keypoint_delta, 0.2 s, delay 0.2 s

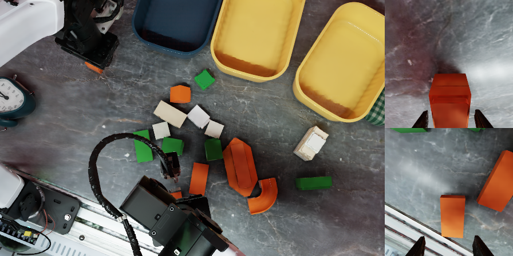R -18 683 -61, -11 99 8, 98 9 20, 48. L -187 712 259, -2 100 -1, 89 1 -46, 49. Camera 743, 2 99 15, 100 -2 0

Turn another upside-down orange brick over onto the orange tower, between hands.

R484544510531508483523495480 L498470496519499517509501518
